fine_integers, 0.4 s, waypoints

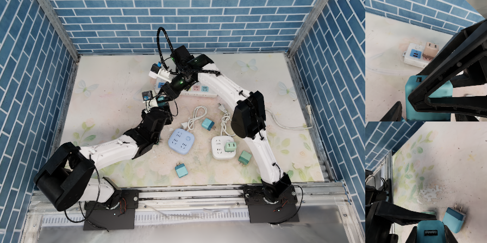R 359 120 157, -27 77 -58, 77 -19 -61, 26. L 336 115 139, 91 -13 -40, 0 -96 29, 59. Camera -131 50 901, 46 -3 -89, -3 -100 1
35888,12046,15717,-18931,-11144,-2248,2598,33634,11482,13948,24278,2274,15474,5851

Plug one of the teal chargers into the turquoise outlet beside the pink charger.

35934,12100,15478,-18897,-11117,-2153,0,33349,11505,13886,24306,2287,15409,5964
